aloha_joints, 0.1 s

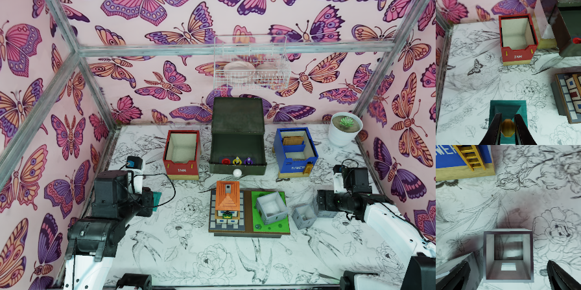R joints -3 69 38 -29 0 0, 290 -319 93, 50 -2 -87, -5 -100 0, 85. L joints -4 44 58 -56 2 3, 233 281 274, 74 -9 -66, -13 -99 -1, 13. Camera -123 71 906, 64 0 -77, -1 -100 -1
[-0.071, 0.759, 1.018, -0.985, 0.031, 0.054, 0.14, -0.052, 1.211, 0.666, -0.499, 0.005, -0.005, 0.91]

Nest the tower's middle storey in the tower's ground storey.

[-0.071, 0.759, 1.018, -0.985, 0.031, 0.054, 0.07, -0.051, 1.275, 0.624, -0.378, 0.006, -0.005, 0.91]
